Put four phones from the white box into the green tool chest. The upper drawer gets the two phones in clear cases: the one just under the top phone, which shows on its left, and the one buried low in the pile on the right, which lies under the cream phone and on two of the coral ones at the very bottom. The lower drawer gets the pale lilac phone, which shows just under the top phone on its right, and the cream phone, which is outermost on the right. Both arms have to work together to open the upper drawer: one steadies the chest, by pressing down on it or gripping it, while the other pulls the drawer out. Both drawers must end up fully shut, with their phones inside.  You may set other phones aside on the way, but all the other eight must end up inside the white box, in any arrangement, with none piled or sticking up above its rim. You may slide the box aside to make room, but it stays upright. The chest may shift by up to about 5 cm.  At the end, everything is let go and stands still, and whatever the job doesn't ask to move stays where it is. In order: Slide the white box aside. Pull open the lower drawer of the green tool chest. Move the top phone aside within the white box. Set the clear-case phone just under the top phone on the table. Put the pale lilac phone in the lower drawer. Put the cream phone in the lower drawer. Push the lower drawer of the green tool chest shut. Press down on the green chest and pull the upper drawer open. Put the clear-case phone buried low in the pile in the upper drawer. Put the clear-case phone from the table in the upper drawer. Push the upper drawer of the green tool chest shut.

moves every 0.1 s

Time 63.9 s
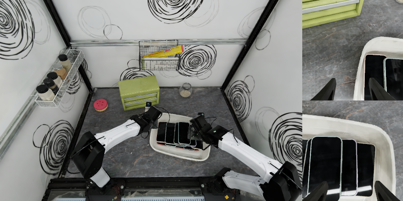C550 R563691346505585552599501488077 L498689364511578561599490495051

R473498499497503499500 L494493511504489488500
R475499499497503499516 L494492514506487485495
R472499499497503499516 L491492516507485483495
R477499499497502498509 L491493513506487485500
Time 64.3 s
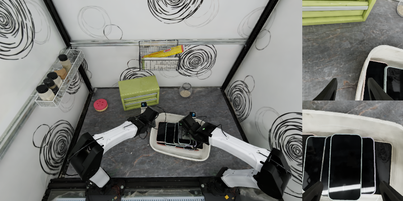C550 R552691346504587550599501490093 L495691367511575565598480506047

R489499499497502498500 L491491516507486484500
R503498497498503498500 L492489518508484482500
R505498497498503497500 L487491520509481480500
R505498498499502497500 L485491521509480478500
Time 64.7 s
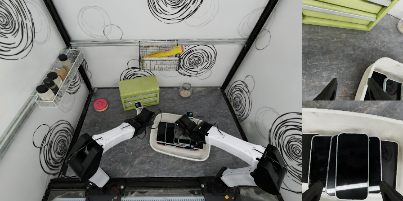C550 R550691346504587549599502489093 L491691370510570571593467519047

R504498498499502497500 L485490522510479477494
R503498498 L486489522511479477494
R502499499 L487488522511479477500
L487488522511480477500
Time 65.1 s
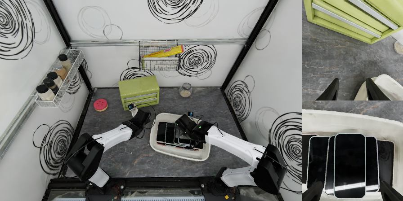C550 R551690346507587548599500487093 L486692375507563578580450533042

L486489523511479477500
L485492522511479477500
L484495522510479478500
L484499521509480479500
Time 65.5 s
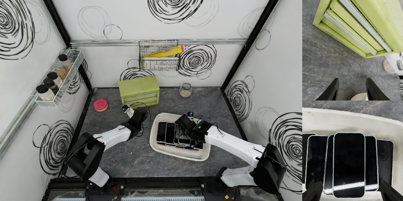C550 R551691346507587548599499487093 L481690380502554584561433541042

L483501521508480479500
L483501520508480479500
L483500520509480478500
L483501520509479478500
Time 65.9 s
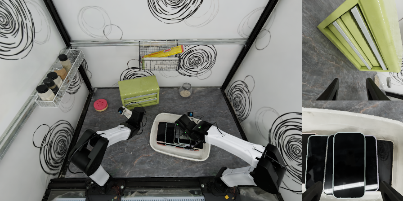C550 R551691346507587548599499487093 L476690385495547588540420545042

L482502519509479479500
L482502519508479479500
L482503522509480479500
L483503525509480478500
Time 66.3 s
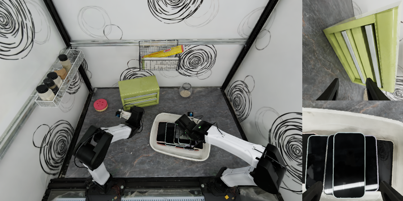C550 R551691346507587548599499487093 L471693389485544589516413546042

L490509531509482480500
L496511533509485483500
L501512532508488486500
L500509525507491488500
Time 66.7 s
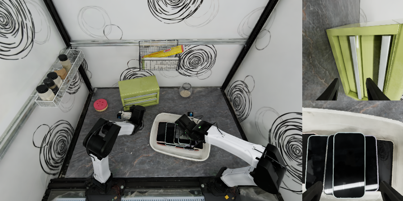C550 R551691346507587548599499487093 L470700397478542588499410543042

L501505522506494491500
L502504519505496493500
L503505518504497495500
L503506515503498497500
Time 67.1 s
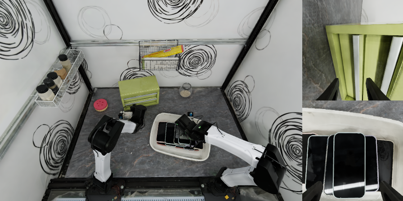C550 R551691346507587548599499487093 L470702401476541588493409540042

L503505514503498497500
L503504513503499497500
L503504513502499497500
L503505513502499497500
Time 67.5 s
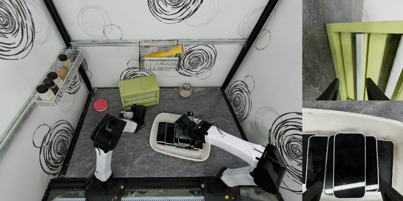C550 R551691346507587548599499487093 L471704402476540588493408540042

L503504512502499498500
L502503510
L501501508
L501500508
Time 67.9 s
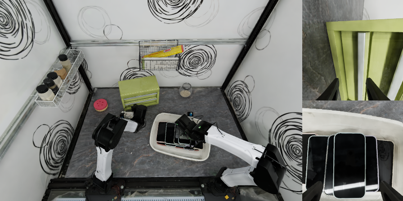C550 R551691346507587548599499487093 L471705403475540588492408539042

L501499508
L500500506
L499501503
L499501501
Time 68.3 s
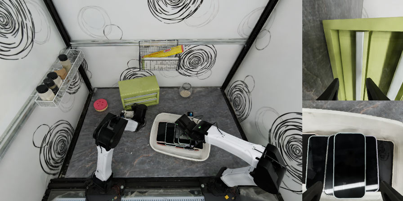C550 R551691346507587548599499487093 L471705405475539589491408538042

hold
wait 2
R499508503 L500500505
R497517506 L499500510
R497525507 L499500513
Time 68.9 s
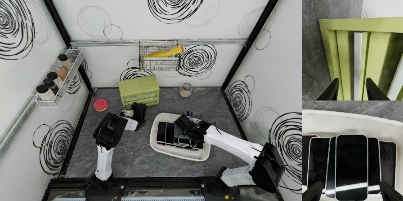C550 R550692347507587549599500487093 L471704407475538589490407537042

R499529505 L499502511
R502525503 L500503507
R501520502 L500505505497502501500
R502517501 L500505504497502502500
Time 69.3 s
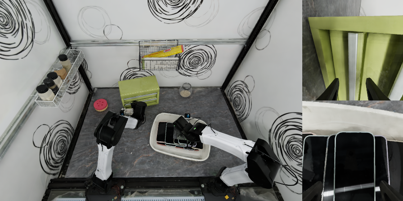C550 R549698348506587549599500487093 L470703411475537589488407535042

R503517499 L500505503497502502500
R504517498 L500506502497502502500
R504515498 L500506501496502502500
R504512497 L500506503496502503500
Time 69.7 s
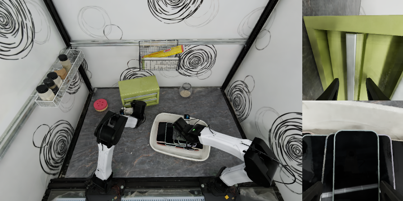C550 R549701349506587550599501487093 L470703412475537589488407535042

R505510497 L499505505497502503500
R505508497 L499506505497502503500
R506508496 L499507502496502503500
R506508496497499499500 L499506502497502502500
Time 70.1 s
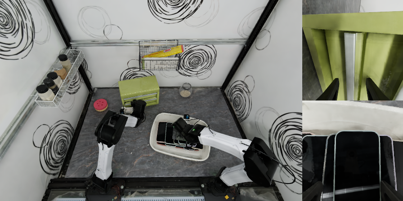C550 R548701349506586550599501487093 L470704413476538589489407536041

R506509496497499499500 L499505502497501502500
R505507496 L499504501498501502500
R503504498 L498504501498501502500
R501502499 L498503501498501502500
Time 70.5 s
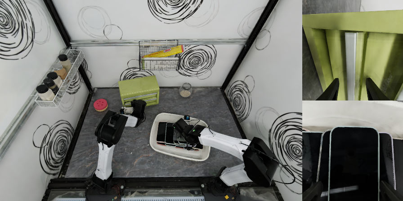C550 R549703348506587548599500488093 L470704413476538589489408537041

R501501499 L498503501
R501501499 L498503501
R501501499 L498502501
R501501498 L498501501
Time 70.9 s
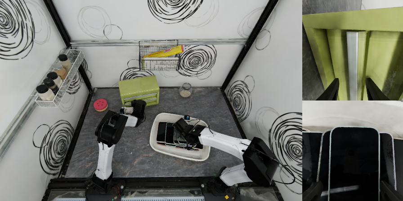C550 R549703348506587548599500488093 L470705413476539589491408538041

R501501499 L498500501
R501501499 L498499500
R501501499 L498499500
R501500499
R501500498
R501501499
R501500499
hold
R501501499500500499463 L498499500500500500460
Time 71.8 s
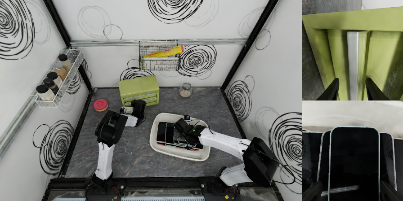C550 R549703348505587548599500488085 L470705414476539589490408538031

R501500499500500499463 L499499500500500500460
R501500499500500499479 L502502498499500500481
R501500499500500499482 L502504496498500500482
R501500499500500499482 L502504496498500500482
R501500499500500499482 L502504497498500501482
R501488499 L504503487
R501476499 L506503478
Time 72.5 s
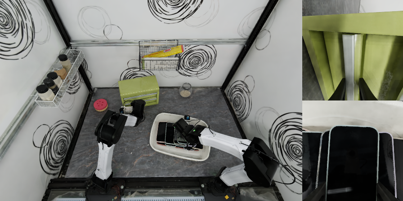C550 R550703348506588547599499488075 L469704414476538589490408537019

R488468502 L508502469
R473461507502501501490 L507502463
R470465512505502504490 L505501471
R464478514505503504490 L505501474
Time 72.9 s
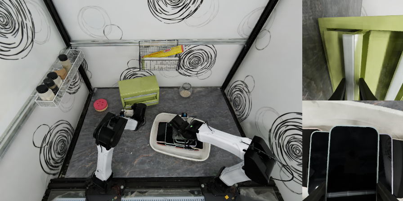C550 R545696347507589545599497490075 L471704407476538589490408537019

R464490513504505502490 L505500474
R459493514505505502490 L505500472
R453490517507505503490 L505500470
R452487519508506504490 L506499471
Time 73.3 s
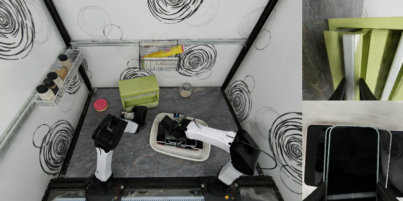C550 R534699348509591541599495489075 L473704401476538589490408537019

R454486520509506504490 L505499472
R461493518508506504490 L504499478
R470498515508505503490 L502499485
R477500514508505503490 L501498489
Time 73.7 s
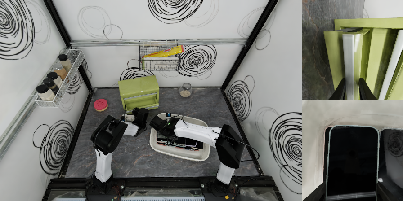C550 R524702350510590541599495487075 L474704397476538589490408537019

R478498514508504503490 L501498490
R481496515509504504490 L501498490
R482494516509503505490 L501499490
R485494516509503505490 L500499492
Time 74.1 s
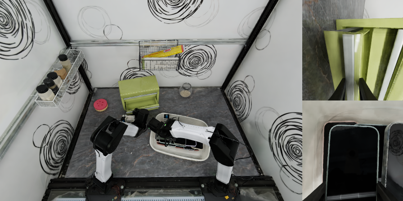C550 R522705350511591541599494486075 L474704396476539589490408538019

R486495515509503505490 L500498495
R487497514509503505490 L499499498
R488499513508502504490
R490499512508502503490 L499498500
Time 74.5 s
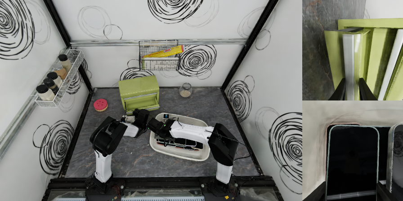C550 R521706351510590542599496485075 L474704395476539589490408538019

R490499511507502503490
R491498510507502503490 L499498500
R491497509506502503490 L499498501
R491497509506502503490
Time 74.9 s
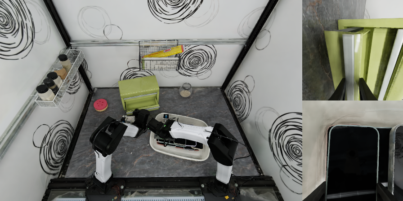C550 R520706351510589544599496485075 L474704395476540588490408538019

R491497508505502503490
R492497508505501502490
R494496506504501502490
R495495505503500502490
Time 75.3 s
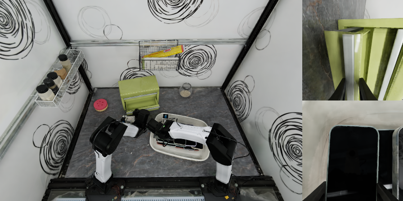C550 R519707352510588546599498484075 L474704395476540588490408538019

R496495503
R497495503
R499496502
R499496502
R499496501
R499496501
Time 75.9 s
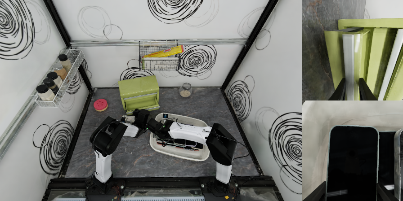C550 R518706353509588547599499484075 L474704395476540588490408538019

R500497501
hold
hold
hold
R501499499500500500515 L500499500501501500522
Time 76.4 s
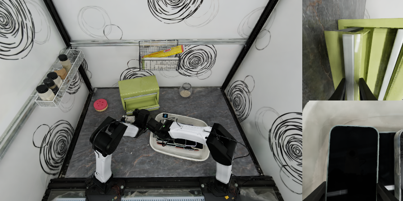C550 R518706353509587548599499484075 L474704395475540588491408539020

R501499500500500500515 L501499500501501500522
R501499499500500500512 L501499500501500499518
R500501498 L503502501502499495500
R500502497 L502504502502499493500
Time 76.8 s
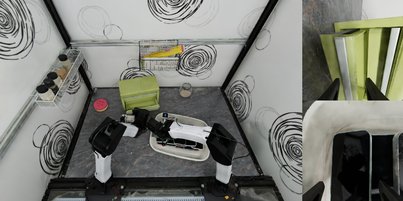C550 R518705354509587549599499483088 L473703394474539588496408539040

R500502497 L502504502502499493500
R502489497 L505498493502499494500
R504477496 L508492483501500495500
R518472493 L508481475500500496500
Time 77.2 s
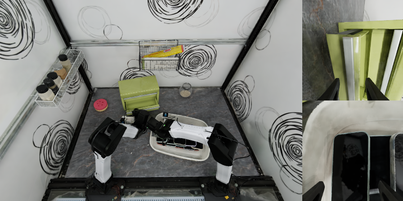C550 R518702354508586550599500483088 L474703392475540588493408539040

R531473489498501500500 L510468471500500497500
R537483487497501498500 L507467475
R544497485495501496500 L503476477497498500500
R543507486494501495500 L500487479494498502500
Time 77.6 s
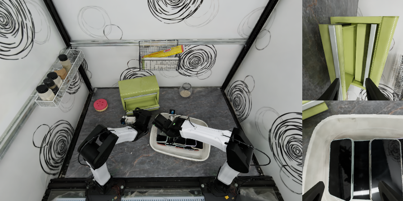C550 R527692351506585552598503482088 L478691385478539590489408537040

R540511485494500495500 L499492482494499503500
R533508487495500497500 L500489486496499503500
R522508490495499498500 L501489491498499502500
R518508492496499498505 L501492495
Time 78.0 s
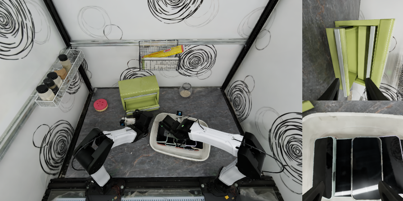C550 R536692349508586551598502481089 L477690380476542588492409541040

R516509493495499498505 L501493499
R517510492495500498500 L502492501
R515508493496500499500 L502491502
R514508492496500499500 L503490502
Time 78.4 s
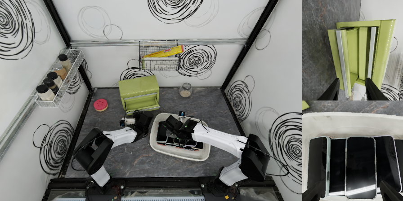C550 R539692348509586551598501481093 L477690380476543587493410542040

R514509492496499499500 L503491501
R514509493496500499500 L502494500
R512509494496500499500 L500497500
R508509495496499499500
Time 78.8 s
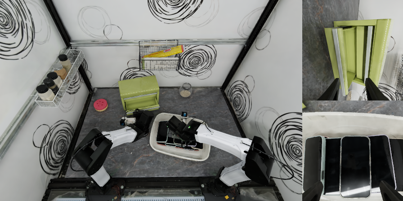C550 R542691347509586551598501481093 L478688380476542587492409541040

R506509496496499499500
R505510496496499499500
R505510496496500499500
R504509496496500499500
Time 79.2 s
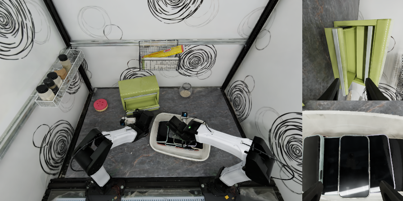C550 R543692347509586550598500481093 L478688380476542587492409541040

R503507497496500500500
R502505498
R501504498
R501503498
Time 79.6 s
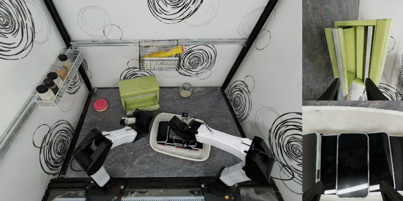C550 R543693346509587548598500481093 L478688380476542587492409541040

hold
hold
R501509503
R502517507
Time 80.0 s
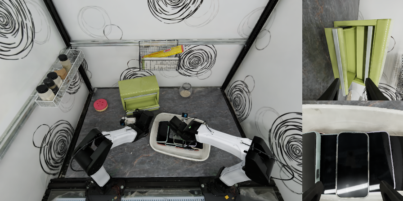C550 R544694346509588547598500481093 L478688380476542587492409541040

R502516507
R499518508
R496516508
R496516508
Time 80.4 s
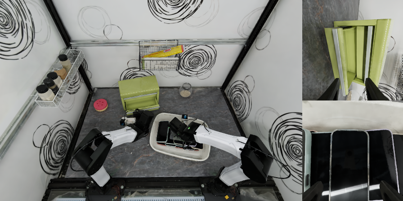C550 R545700347510588546598498481093 L478688380476542587492409541040

R496513507
R496510506
R496509506
R497511505
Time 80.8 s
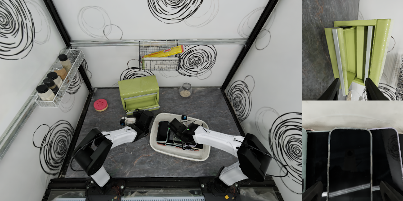C550 R545703348510588547598499482093 L478688380476542587492409541040

R497512504
R497512504
R497509504
R497506504
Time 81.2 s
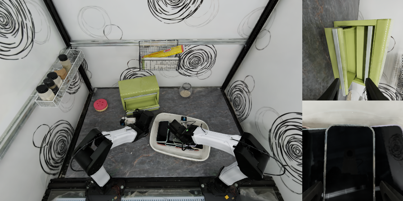C550 R545706348510588547598499482093 L478688380476542587492409541040

R497503504
R498502503
R498503502
R499502502
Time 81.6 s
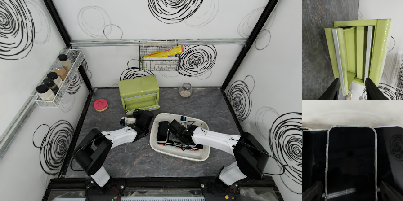C550 R544706348509588547598500482093 L478688380476542587492409541040

R499502501
hold
hold
hold
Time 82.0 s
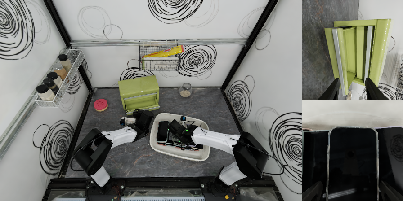C550 R544706349508587548598501482093 L478688380476542587492409541040

hold
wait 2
R501501500500500499463
R501501500500500499463
R502501498499500498479
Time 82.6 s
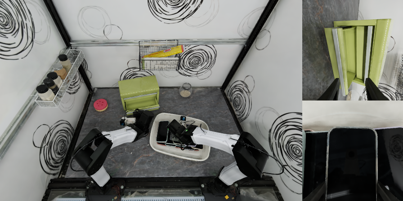C550 R544706349508587548598501481076 L478688380476542588492409541040

R503501498499500498481
R503501498499500498481
R503501498499500498481
R502486498
R502472499
R511455505
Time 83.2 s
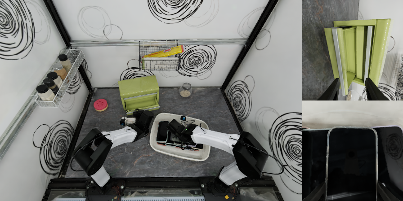C550 R545705348512589545598496481076 L478688380476542588492409541040

R517442514
R524446525505500504490
R529455530507499505490
R530469530506497505490
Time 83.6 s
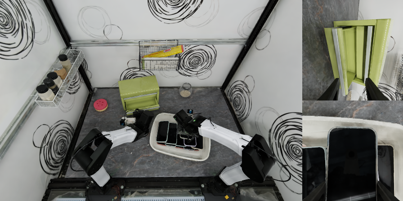C550 R556696354515589542597494477076 L478688380476542588492409541040

R517476523505496504490
R515477525507495505490
R516476529508495506490
R522476535509496507490
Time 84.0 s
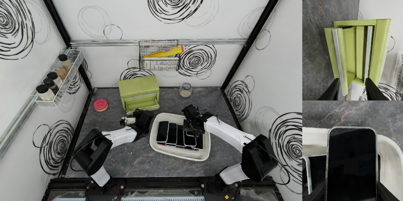C550 R566696358516591538597492478076 L478688380476542588492409541040

R515475533511496506490
R513474535512495506490
R514474538513495506490
R521474544513496506490
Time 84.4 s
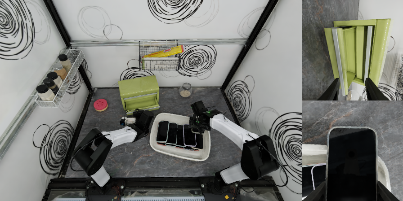C550 R575697362515592537597493477076 L478688380476542588492409541040

R515473540513497505490
R514473542513495505490
R516473544513495505490
R523473548514495505490
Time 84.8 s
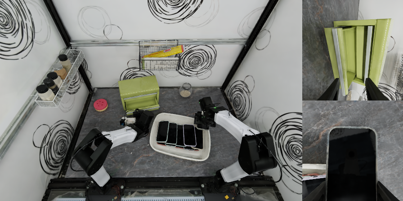C550 R584697369514592535597494477076 L478688380476542588492409541040

R517472542514496504490
R517472542514495503490
R519471544514495503490
R525471549514496503490
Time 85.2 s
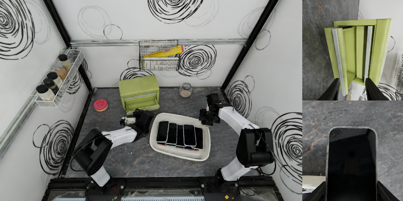C550 R592697375512593535597496477076 L478688380476542588492409541040

R521471543515497502490
R520474543515496501490
R522477544515496501490
R527480549514496501490
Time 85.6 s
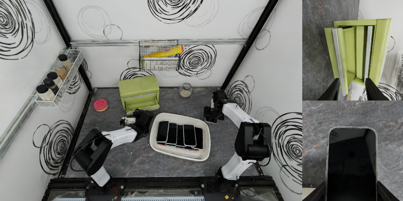C550 R600699382511593535597497477076 L478688380476542588492409541040

R524492544515497501490
R515502537515496500490
R505511532515496500490
R501504527514496501490
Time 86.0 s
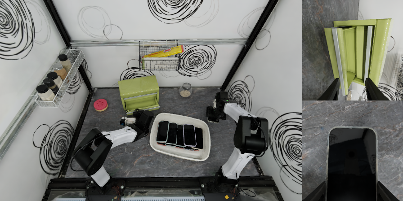C550 R607707386512593535597496477076 L478688380476542588492409541040

R499504526514496501490
R500500527516497500490
R500500528516498500490
R501501526514498500490
